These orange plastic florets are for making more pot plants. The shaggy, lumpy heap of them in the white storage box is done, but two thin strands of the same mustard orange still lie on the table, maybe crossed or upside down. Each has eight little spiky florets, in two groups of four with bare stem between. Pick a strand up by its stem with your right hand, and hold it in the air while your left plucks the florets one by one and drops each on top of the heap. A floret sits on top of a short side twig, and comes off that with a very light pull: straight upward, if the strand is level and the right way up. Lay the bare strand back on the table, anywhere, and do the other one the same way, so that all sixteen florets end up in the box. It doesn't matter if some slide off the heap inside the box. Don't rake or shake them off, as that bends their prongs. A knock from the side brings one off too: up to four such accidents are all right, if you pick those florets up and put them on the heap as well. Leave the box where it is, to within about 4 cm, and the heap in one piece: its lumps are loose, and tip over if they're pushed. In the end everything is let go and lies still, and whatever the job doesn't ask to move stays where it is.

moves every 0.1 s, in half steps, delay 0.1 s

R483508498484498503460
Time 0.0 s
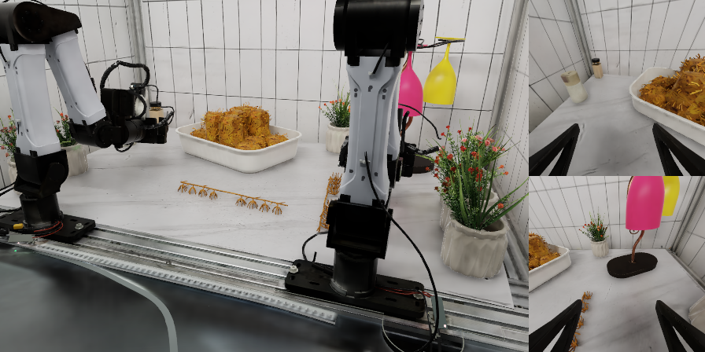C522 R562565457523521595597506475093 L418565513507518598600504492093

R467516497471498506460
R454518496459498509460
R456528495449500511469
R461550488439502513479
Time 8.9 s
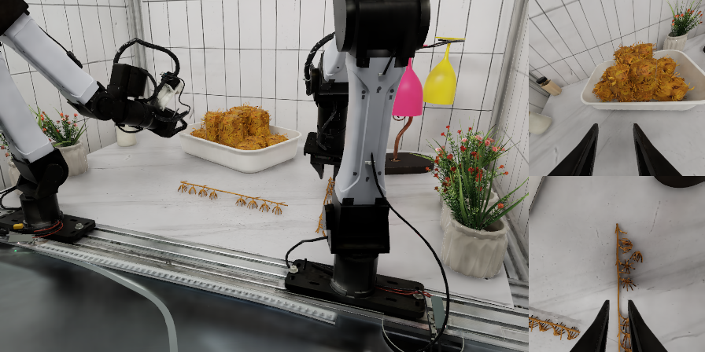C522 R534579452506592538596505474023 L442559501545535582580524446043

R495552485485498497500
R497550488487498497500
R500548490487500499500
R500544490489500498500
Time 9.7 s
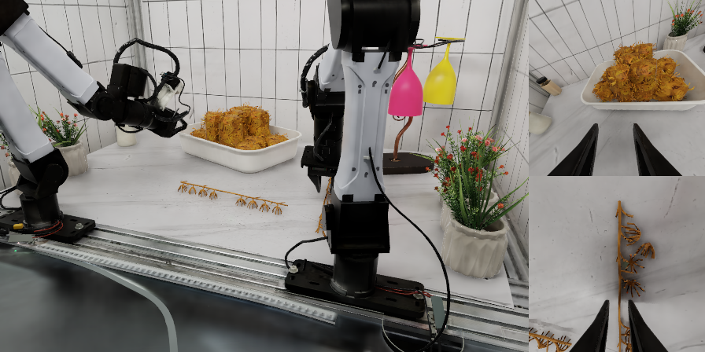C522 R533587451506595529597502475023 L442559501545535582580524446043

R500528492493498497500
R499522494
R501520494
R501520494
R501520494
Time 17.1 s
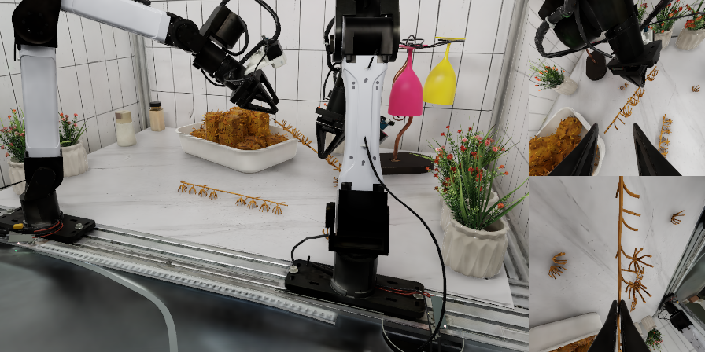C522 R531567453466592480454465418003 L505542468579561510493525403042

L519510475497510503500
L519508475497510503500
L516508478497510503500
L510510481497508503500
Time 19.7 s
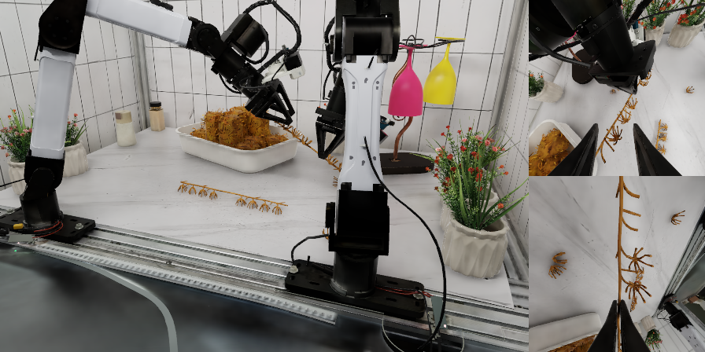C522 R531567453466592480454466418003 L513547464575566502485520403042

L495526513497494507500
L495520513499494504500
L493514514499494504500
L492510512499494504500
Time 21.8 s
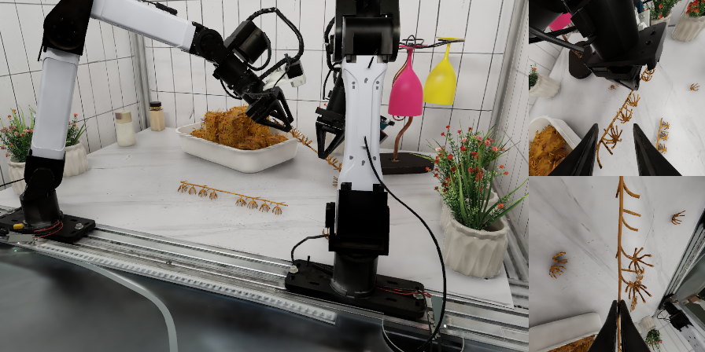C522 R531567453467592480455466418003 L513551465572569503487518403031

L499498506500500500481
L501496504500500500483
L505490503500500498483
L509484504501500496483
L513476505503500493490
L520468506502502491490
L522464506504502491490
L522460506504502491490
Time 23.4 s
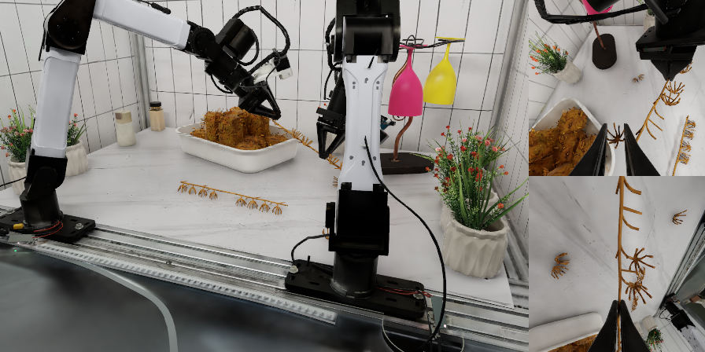C522 R531567453467592481453466418003 L506550484572567515502519402019

L441470568503480495490
L443468566503480495490
L447466565503480495490
L449466564505480495490
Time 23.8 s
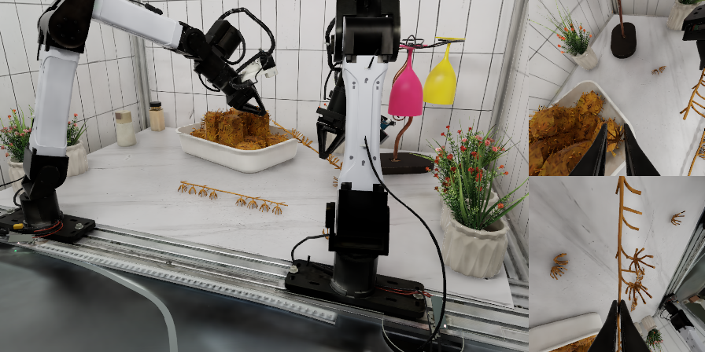C522 R531567453466592480454466418003 L496551497569568524514519403019

L449466564505480495490
L449466566505480495490
L449466568505480495490
L452468570505480495490
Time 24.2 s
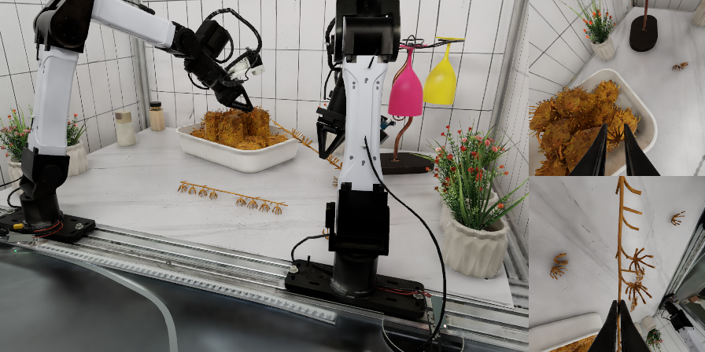C522 R531567453466592480454466418003 L487551508566568531525519405019

L455468573505480495490
L455470577507480494490
L458478579505482495490
L458488579503482497490
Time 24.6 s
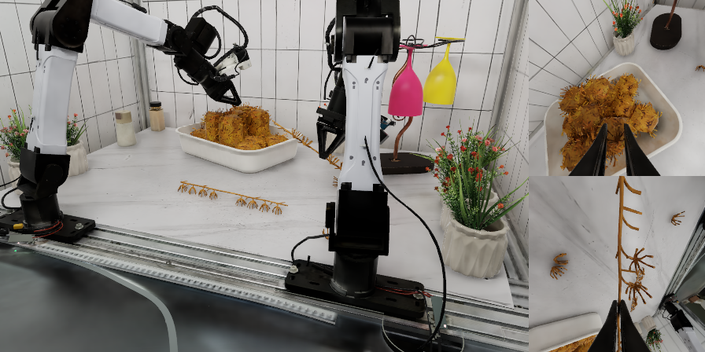C522 R531567453466592480454466418003 L478549519563567540536520409019

L458490581503482497490
L460486578505484497490
L468482562505488497490
L478480548505490497490
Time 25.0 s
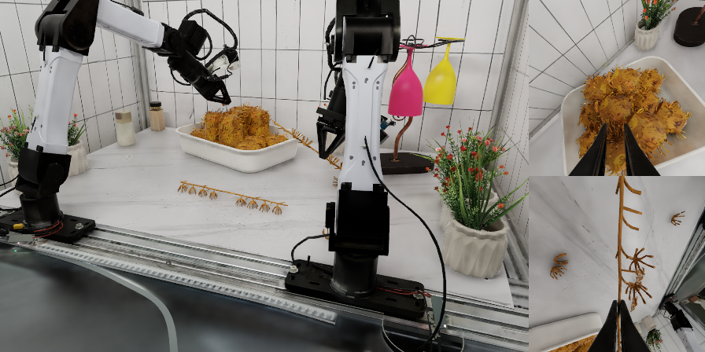C522 R531567453466592480454466418003 L470550531559567546545519413019

L494478528505496497524
L501476516505498497524
L521474485503504497520
L536474459503510497500
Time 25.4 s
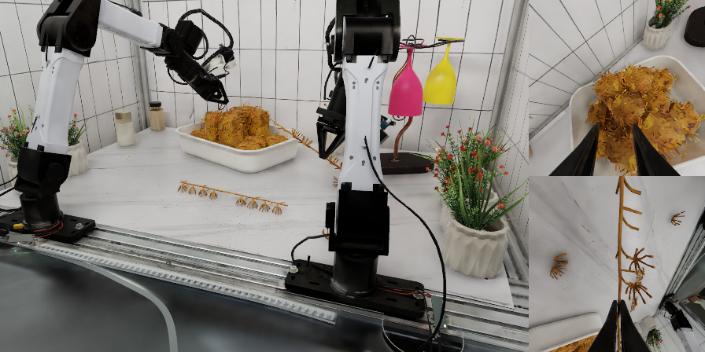C522 R531567453466592480454466418003 L468550535558566548548520415041

L548472438503514497500
L556470418503518497500
L559458412505520497500
L554446417509518494500
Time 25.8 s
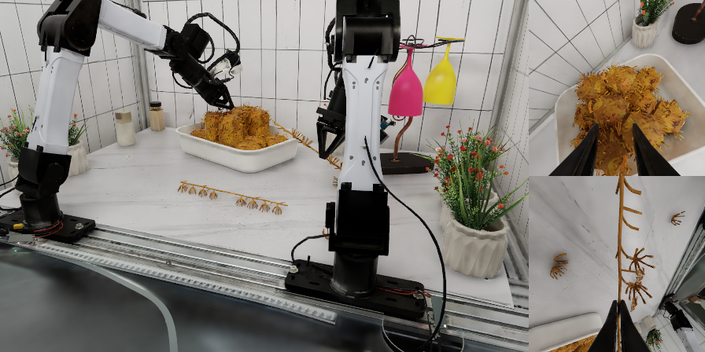C522 R531567453466592480454466418003 L473553527559568542542518411041

L550446420509518494500
L548454418507518494500
L550458420507518494500
L550460418507518494500
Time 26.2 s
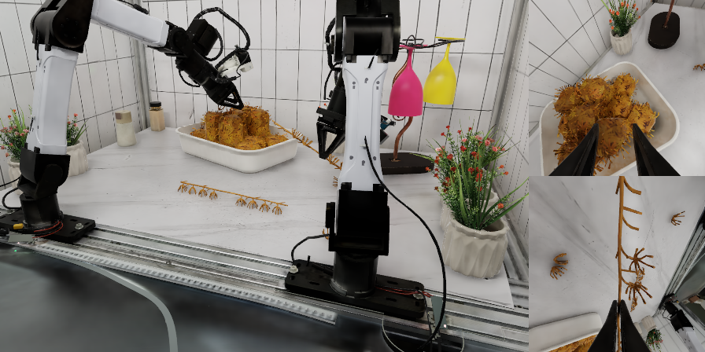C522 R531567453466592480454466418003 L481550515564568537533519408041

L550458418507518494500
L548456418507518492500
L548456420507518492500
L548458418507520492500
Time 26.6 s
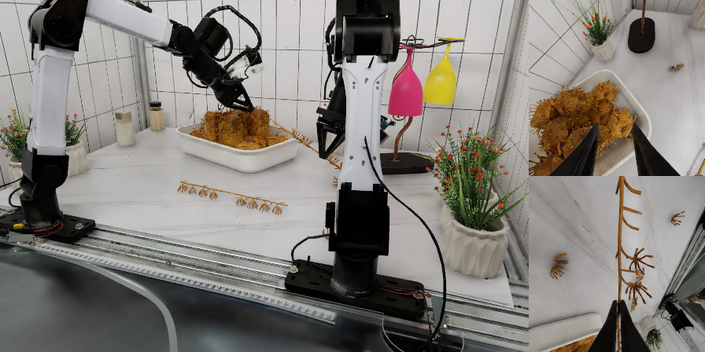C522 R531567453466592480454466418003 L489549502567567530524519405041

L548460418507520492500
L547460416507520492500
L547460416507520492500
L548460418506520490500
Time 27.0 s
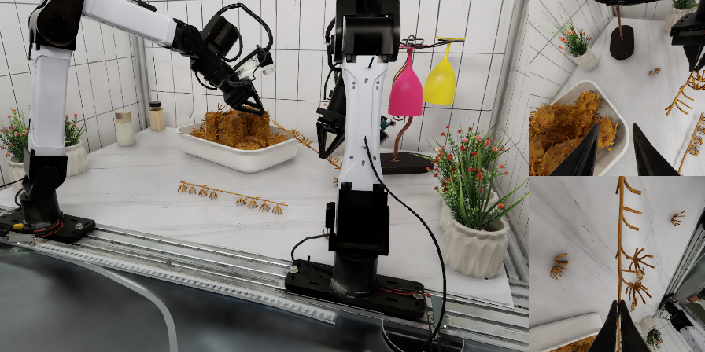C522 R531567453466592480454466418003 L496548491570567524515519403041

L546460418506520490500
L546460418504520491500
L546460418504520491500
L548460418504520491500
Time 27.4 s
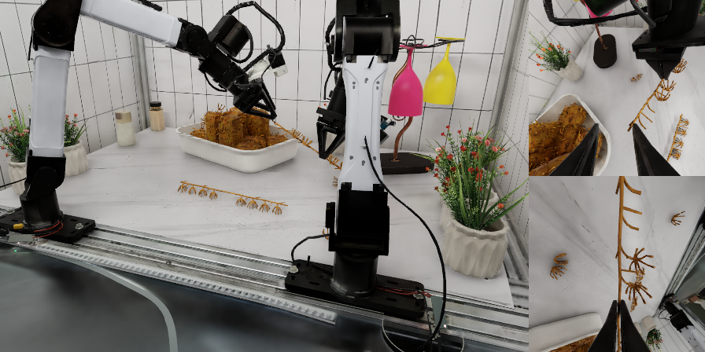C522 R531567453466592480454466418003 L504548479573566516504520402041

L550462421504520491500
L553462425504518491500
L541464452504512491500
L540486469503508495500
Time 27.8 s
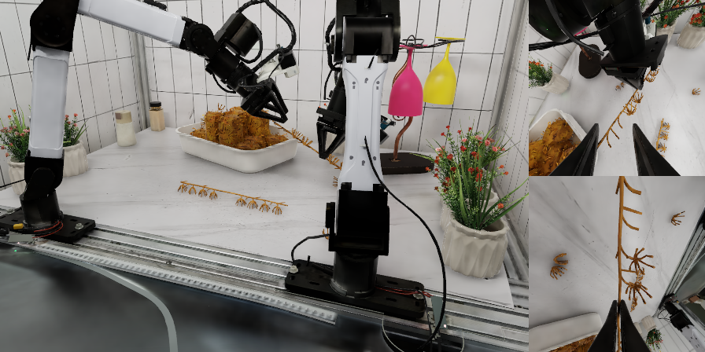C522 R531567453466592480454466418003 L510547466575566508493520402041

L537506482500506500500
L540512485
L532512487500506500500
L521504491500504500500
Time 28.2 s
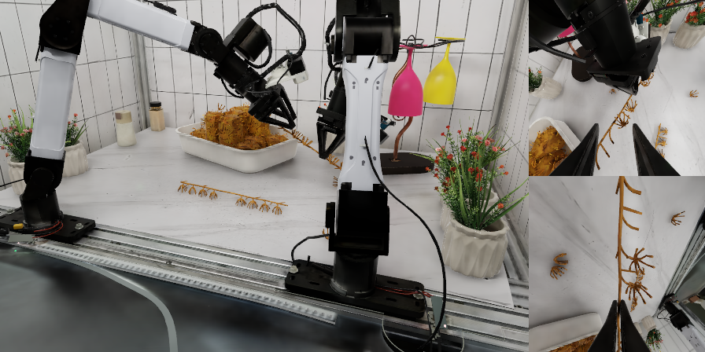C522 R531567453466592480454466418003 L515550463574567505489519402041

L518492496
L516488499
L516490499502502498500
L516496499
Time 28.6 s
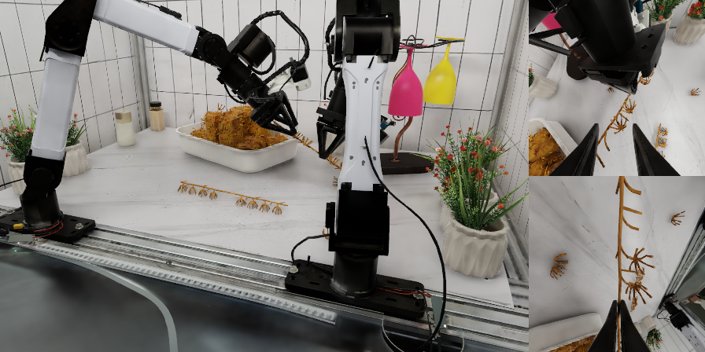C522 R531567453466592480454466418003 L516553462573569504489518402041

L515500501502502500500
L513500501
L513498501502500500500
L513492501
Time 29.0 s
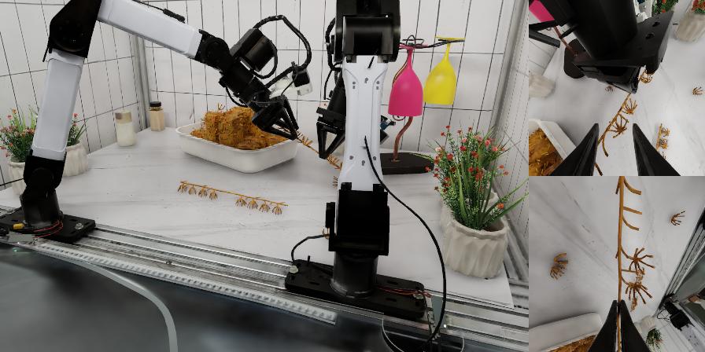C522 R531567453466592480454466418003 L516556463571570504489517402041

L512488499
L512486499
L512486499
L512484499
L512484499
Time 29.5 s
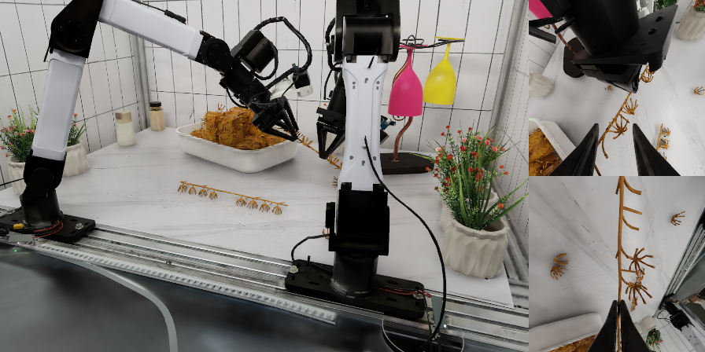C522 R531567453467592480454466418003 L516556463571570504489517402041

L510486498
L505492495
L501498494
L499500494
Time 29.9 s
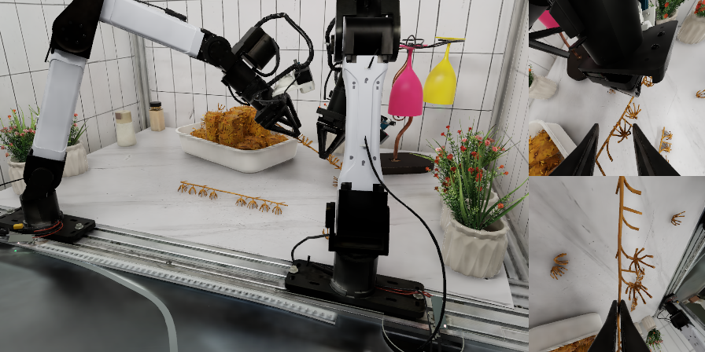C522 R531567453467592480454466418003 L518554463572569505489518402041

hold
hold
hold
hold
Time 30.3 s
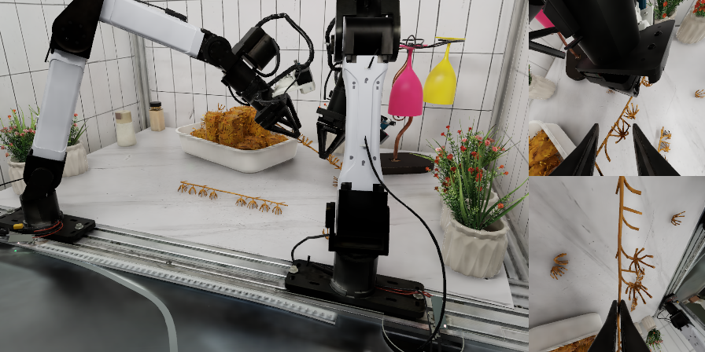C522 R531567453467592480454466418003 L518555463572569505489518402041

L501502496
L502504491498502500500
L501504494
L501504496
L500504498
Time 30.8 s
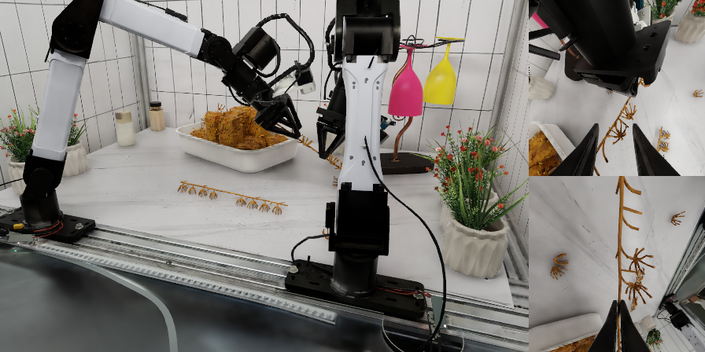C522 R531567453467592480454466418003 L518555462572569504488518402041

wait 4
L500504498
hold
hold
hold
L500504498500502500460
L500504498500502500460
L500504500500500500481
